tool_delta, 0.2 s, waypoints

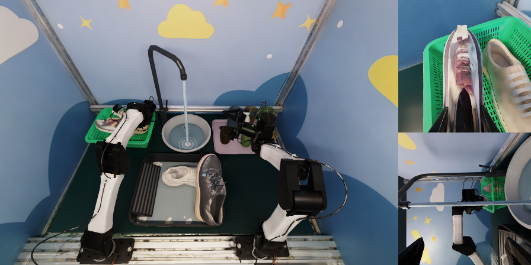R 121 534 510, -89 1 46, -1 100 -3, 96. L -393 655 567, -82 54 17, 30 16 94, 35. Camera 794, 1 77 64, 100 -2 0

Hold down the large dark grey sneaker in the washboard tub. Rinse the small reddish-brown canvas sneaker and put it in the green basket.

R500501500500500499501 L475506515496484501465
